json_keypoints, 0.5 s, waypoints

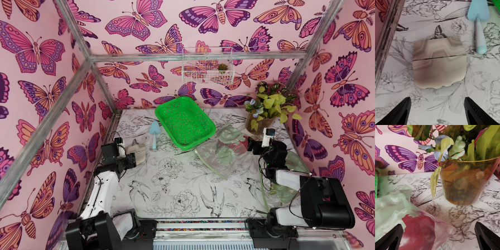R 387 -310 138, 95 4 -31, 1 -100 -8, 91. L 288 368 120, 62 9 -78, 16 -99 2, 69. Camera -121 50 891, 63 1 -78, -1 -100 -2
{"right": {"points": [273.5, -314.3, 175.4, 386.8, -254.7, 142.6, 388.1, -365.1, 133.4]}, "left": {"points": [214.3, 357.8, 213.4, 295.8, 324.3, 120.6, 281.2, 412.2, 118.8]}}

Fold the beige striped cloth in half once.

{"right": {"points": [273.5, -314.3, 175.5, 386.9, -254.7, 142.7, 388.1, -365.1, 133.5]}, "left": {"points": [207.9, 356.1, 211.3, 284.4, 322.9, 114.1, 269.7, 411.5, 113.7]}}
